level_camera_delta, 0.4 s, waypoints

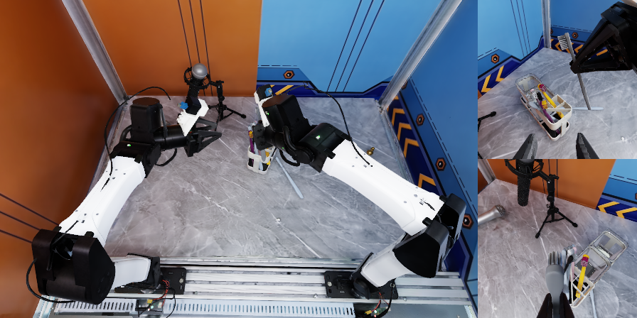R 60 558 459, -31 60 73, 92 0 39, 5. L -69 555 441, 87 28 40, 42 -1 -91, 34. Camera 849, 0 85 53, 100 0 0

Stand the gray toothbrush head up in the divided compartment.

R465470561521495502495 L500500500500499500500
